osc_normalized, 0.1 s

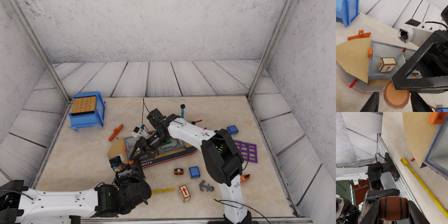R 240 81 153, -46 77 -45, 20 -41 -89, 41. L 214 87 145, 94 -5 -34, 10 -91 40, 42. Camera -136 -49 865, 66 -1 -75, -2 -100 -1

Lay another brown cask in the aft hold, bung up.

[-0.008, -0.031, -0.033, 0.041, -0.096, 0.035, 0.33, -0.033, 0.008, 0.007, 0.007, 0.001, 0.002, 0.08]
